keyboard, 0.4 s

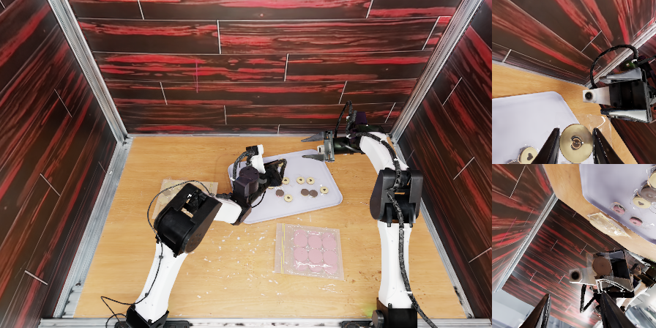R 200 729 651, -97 23 9, 6 56 -83, 46. L 114 758 612, 63 5 77, 59 -67 -44, 29. Camera 899, 0 78 63, 100 0 0

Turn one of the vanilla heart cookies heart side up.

R> a1 f1 s1 L> a54 f54 s64 k6 e8 j32 x3
